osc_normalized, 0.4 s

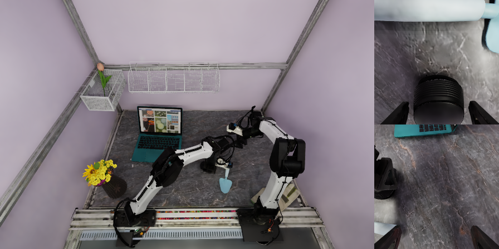R 390 -217 124, 12 69 -71, 98 -18 -1, 88. L 261 -94 33, 5 -10 -99, -96 26 -8, 73. Camera -122 51 900, 63 -1 -78, -1 -100 0

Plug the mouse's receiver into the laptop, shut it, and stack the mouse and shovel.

[0.000, 0.000, 0.000, 0.000, 0.000, 0.000, -0.93, 0.002, -0.003, 0.005, -0.008, -0.007, -0.002, 0.60]
